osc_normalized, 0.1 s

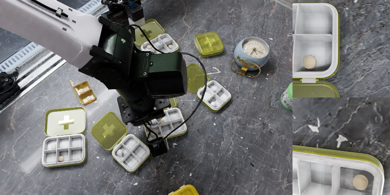R 346 -46 33, 23 16 -96, -49 -83 -26, 17. L 132 106 17, 61 -15 -78, -26 -97 -1, 1. Camera 484 -221 569, -31 34 -89, 74 67 0

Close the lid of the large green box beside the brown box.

[0.009, 0.005, 0.059, 0.022, -0.030, 0.000, 0.63, 0.000, 0.000, 0.000, 0.000, 0.000, 0.000, 1.00]
